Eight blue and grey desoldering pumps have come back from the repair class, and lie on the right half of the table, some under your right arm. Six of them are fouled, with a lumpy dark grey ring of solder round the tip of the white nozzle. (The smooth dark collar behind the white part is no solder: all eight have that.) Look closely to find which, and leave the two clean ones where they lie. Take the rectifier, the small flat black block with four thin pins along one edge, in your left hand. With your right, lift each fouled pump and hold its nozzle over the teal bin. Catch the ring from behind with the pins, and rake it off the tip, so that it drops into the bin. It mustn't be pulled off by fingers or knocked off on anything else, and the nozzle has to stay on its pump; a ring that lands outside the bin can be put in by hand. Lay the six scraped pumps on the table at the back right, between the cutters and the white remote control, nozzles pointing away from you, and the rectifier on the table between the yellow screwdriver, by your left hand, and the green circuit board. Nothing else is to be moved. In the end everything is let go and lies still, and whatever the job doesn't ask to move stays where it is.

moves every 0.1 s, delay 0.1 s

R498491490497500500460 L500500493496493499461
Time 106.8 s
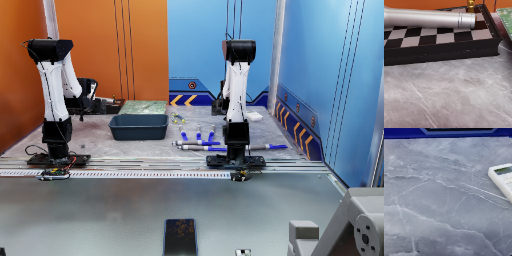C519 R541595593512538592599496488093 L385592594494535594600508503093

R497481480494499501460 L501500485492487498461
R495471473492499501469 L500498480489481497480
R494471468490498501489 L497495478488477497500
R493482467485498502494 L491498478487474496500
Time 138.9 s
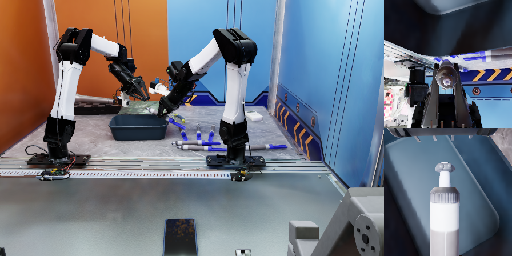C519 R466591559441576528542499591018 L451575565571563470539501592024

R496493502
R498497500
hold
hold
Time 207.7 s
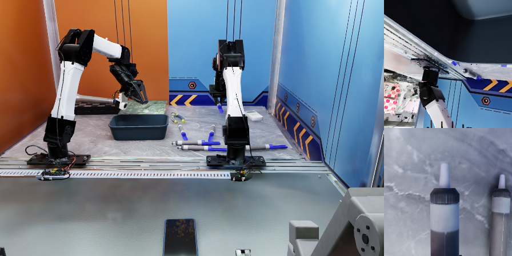C519 R533599631497590543600500506018 L450576558565564459540516590024

R513530500494505498490 L508497524515498491490
R512526498495504498490 L507497524515498491490
R509521497497503498490 L507497525515498491490
R507520498497502498490 L507498525515498491490
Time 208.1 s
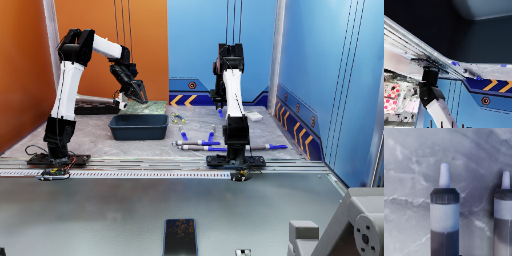C519 R534605632499592540600500503018 L450576558565564460540516590024

R507524496497502498490 L507498524515498491490
R507527494496502498490 L507498524515499491490
R507528493495501498490 L507498524515499491490
R507526494496501497490 L507498524515499491490
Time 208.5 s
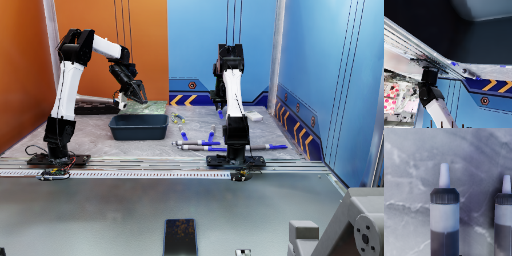C519 R534607633499591541600500502018 L450576558565564460539517590024

R507522494496501497490 L507498524515498491490
R507520493496501498490 L507498524515499491490
R506517494496501498490 L508498522515499491490
R506518493496501498490 L508497521514499492490
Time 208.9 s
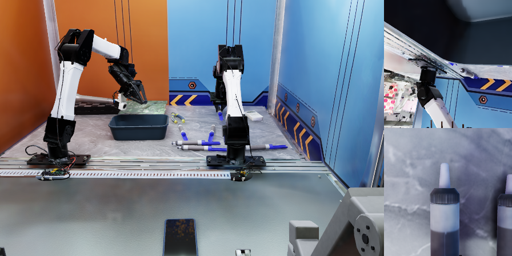C519 R534608633499591542600500502018 L449577559567564461539515591024

R506518493495501498490 L508497518512500493490
R506518492495501498490 L507499516510500495490
R506515493495501498490 L506501513508500496490
R505510494497501498490 L505501511507500498490
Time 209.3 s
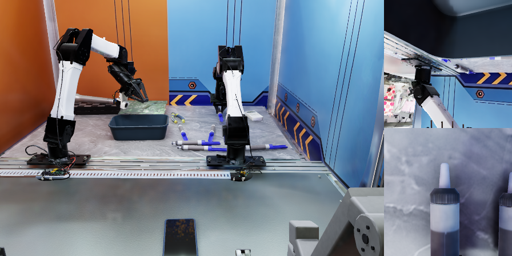C519 R535611632500592540600500502018 L450576561570563466539507592024

R503504496 L503501508505500498490
R501501497 L502501504
R500498500
R499497500
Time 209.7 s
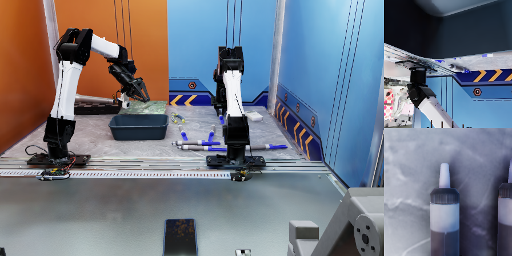C519 R536613631501593538600498501018 L451576564571563469539501592024

R500497500
R500497500
R500497500
R500497500
R500497500
R500498500
R500497500
R500497500
R500498500
R499498500
R499498500
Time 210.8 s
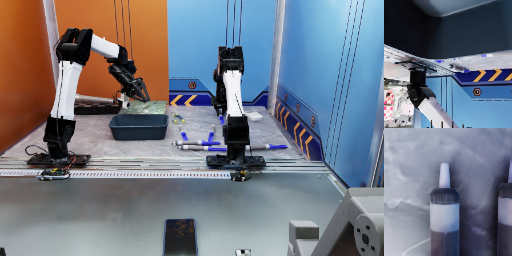C519 R536614631501592538600498501018 L451576564571563470539500592024

R500497500
R500498500
R500497500500500500519
R500496500500500500519
R500495500500500500516
R499493501
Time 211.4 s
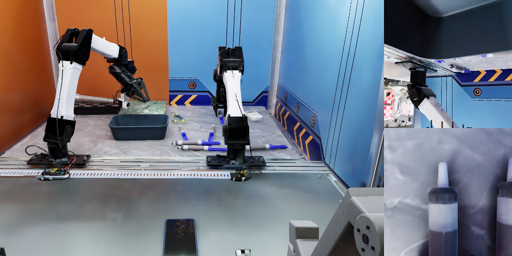C519 R536614631502593538600498501035 L451576564571563469539501592024

R498479502
R498464502
R493453499502499501506
R488447495503498501506
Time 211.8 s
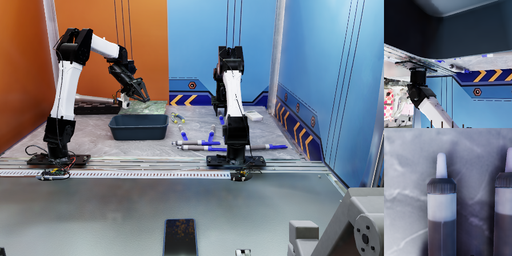C519 R537611629502594535600497501037 L451576564571563469539501592024

R480460484503497501500
R473477476502496501500
R465494469500496501500
R463502470500496502500
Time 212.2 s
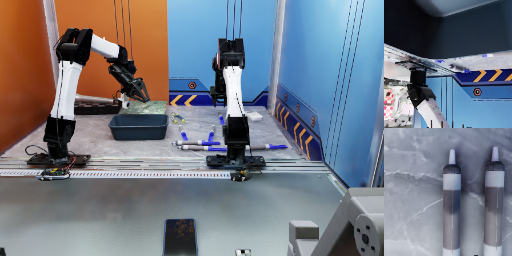C519 R533600623502593537600497503041 L451576564571563469539501592024

R465502475502497502500
R468498477504498502500
R468495479505498502500
R467494479505498502500
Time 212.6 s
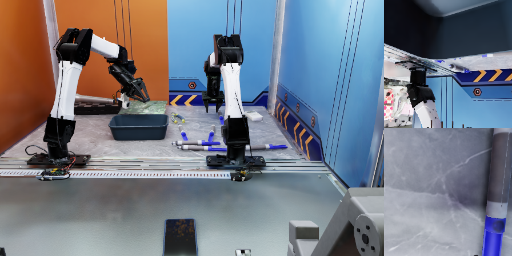C519 R523603611500594534600497508041 L451576564571563469539501592024

R467495479505498502500
R467497478504498502500
R468498477504498502500
R468498477504499502500
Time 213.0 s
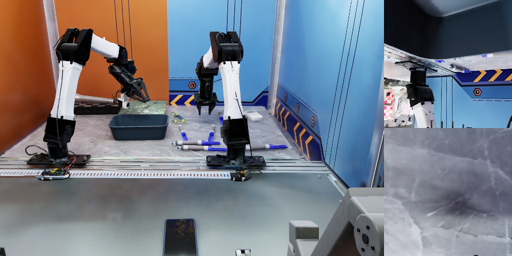C519 R514603600499594535599497512041 L451576564571563469539501592024

R468498476504499502500
R467498476504499502500
R468499476503499502500
R468499476503499502500
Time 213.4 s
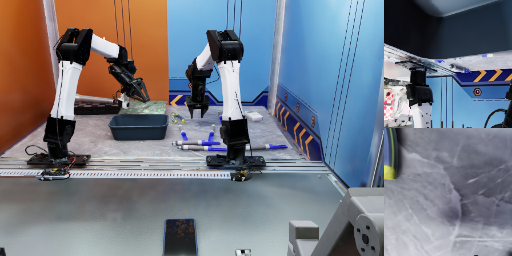C519 R504603590498593536599496516041 L451576564571563469539501592024

R478499486503500502500
R480499487502500502500
R481499488502501502500
R480500486
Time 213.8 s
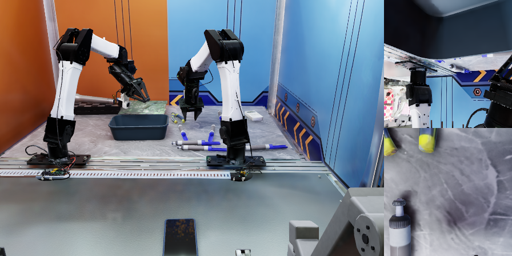C519 R498604583497593536598496518041 L451576564571563469539501592024

R483500490
R486501493502500502500
R489502495
R488503494
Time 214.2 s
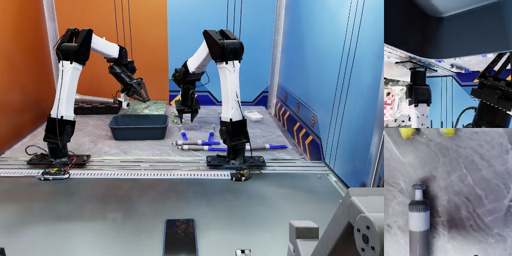C519 R494604579496593536598497519041 L451576564571563469539501592024

R487502495
R488501497
R489501498
R489501497
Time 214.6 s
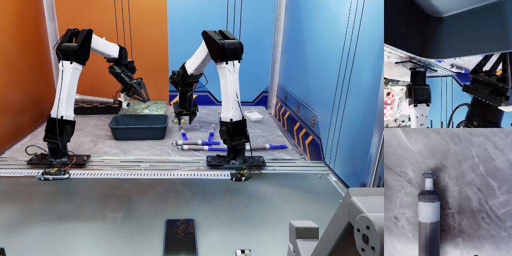C519 R492606576496593536598496520041 L451576564571563469539501592024

R490501497502500502500
R492500499
R493499501
R494497503
